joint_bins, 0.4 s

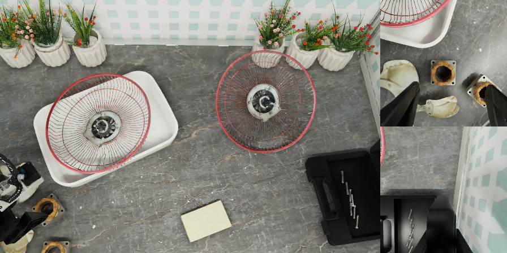R joints -31 98 87 -54 -9 -38, 361 -490 184, 43 -9 -90, 12 -98 15, 28. L joints 23 71 53 -60 33 72, 244 313 138, 34 -43 -84, -78 -63 1, 74. Camera 72 1 867, 43 -3 -90, -2 -100 2

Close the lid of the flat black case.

177 90 66 179 199 146 61 128 128 128 128 128 128 205
